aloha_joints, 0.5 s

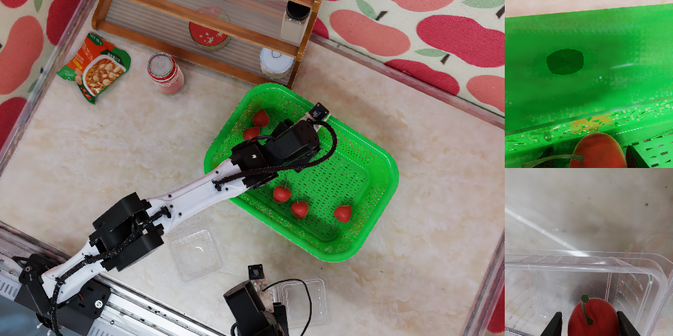R joints 54 88 46 -48 0 23, 134 -115 29, -1 -1 -100, 53 -85 0, 43. L joints -34 146 118 -23 -4 -16, 534 -44 23, 56 -30 -77, -34 -93 12, 56. Camera 335 -3 966, 9 4 -100, 43 -90 0
[-0.591, 2.543, 2.063, -0.400, -0.067, -0.274, 0.59, 0.946, 1.535, 0.802, -0.843, -0.002, 0.393, 0.46]

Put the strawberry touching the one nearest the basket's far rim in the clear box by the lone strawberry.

[-0.589, 2.539, 2.057, -0.395, -0.047, -0.263, 0.35, 0.957, 1.581, 0.853, -0.831, -0.006, -0.091, 0.46]
